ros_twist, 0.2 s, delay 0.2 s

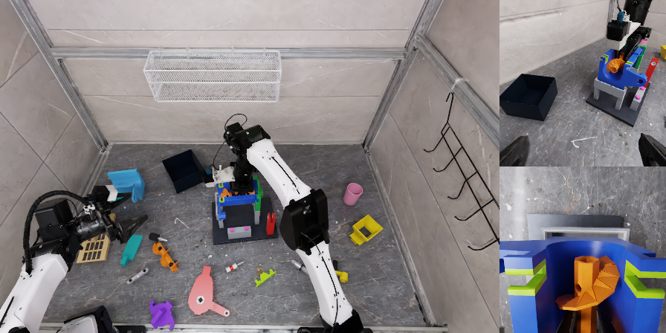R 389 -27 148, -4 25 -97, 99 13 0, 17. L 288 247 217, 65 -72 -24, -74 -67 0, 94. Camera -115 -77 873, 65 1 -76, 1 -100 0

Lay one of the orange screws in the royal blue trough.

right_twist: {linear: {x: -0.002, y: 0.000, z: 0.000}, angular: {x: 0.00, y: 0.00, z: 0.00}}
right_gripper: {position: 0.000}
left_twist: {linear: {x: 0.000, y: 0.000, z: 0.000}, angular: {x: 0.00, y: 0.00, z: 0.00}}
left_gripper: {position: 0.094}
